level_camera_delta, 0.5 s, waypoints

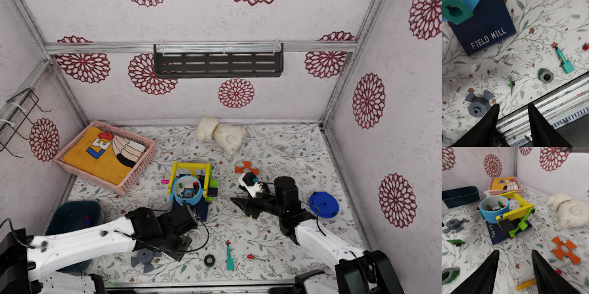R 57 744 426, -77 37 51, 55 -1 84, 50. L -135 791 275, 14 97 21, 86 -2 -51, 45. Camera 900, 0 76 65, 100 0 0

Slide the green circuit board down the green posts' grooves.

R500500500500500500501 L494525498502496500501
